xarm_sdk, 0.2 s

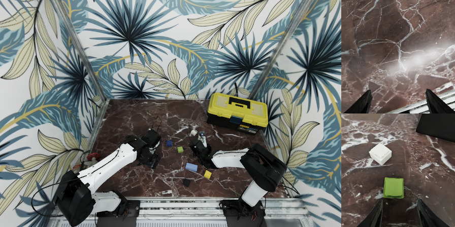R 329 -136 30, 76 -12 -64, -7 -99 11, 51. L 197 164 110, 15 -6 -99, -43 -90 -1, 78. Camera -111 60 885, 63 -1 -78, -1 -100 1
right.set_servo_cartesian([329.4, -135.8, 29.7, 170.6, -49.6, 3.0])
right.set_gripper_position(462)
left.set_servo_cartesian([196.8, 164.2, 109.5, -179.4, -9.0, -25.7])
left.set_gripper_position(710)

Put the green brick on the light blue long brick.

right.set_servo_cartesian([340.7, -129.9, 51.6, 178.9, -40.4, -4.9])
right.set_gripper_position(512)
left.set_servo_cartesian([196.8, 164.2, 109.3, -179.4, -8.9, -25.7])
left.set_gripper_position(716)
